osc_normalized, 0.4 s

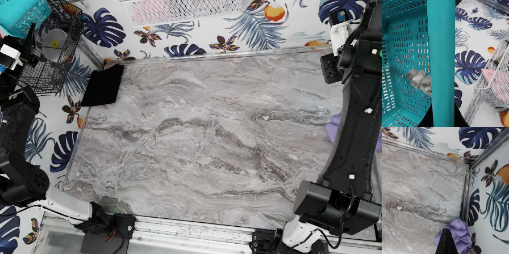R 440 -412 303, 63 -4 -78, 18 -97 19, 0. L 447 353 522, 66 -62 42, -5 -60 -80, 11. Camera 12 -210 843, 41 26 -88, 11 -97 -24

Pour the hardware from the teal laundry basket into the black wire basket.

[0.000, 0.000, 0.000, 0.000, 0.000, 0.000, 1.00, -0.039, -0.005, -0.009, -0.073, -0.142, 0.044, 1.00]
